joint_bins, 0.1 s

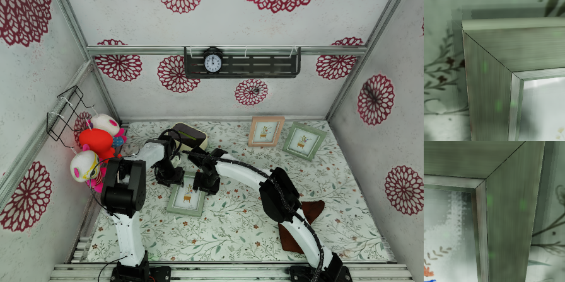R joints 49 140 120 -61 -11 59, 315 102 26, -3 24 -97, -16 -96 -24, 49. L joints -9 117 80 -57 11 1, 350 222 25, -7 -18 -98, -15 -97 19, 58. Camera -124 59 886, 64 0 -77, 0 -100 -1

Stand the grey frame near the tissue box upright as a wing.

128 128 128 128 128 128 138 128 128 128 128 128 128 161
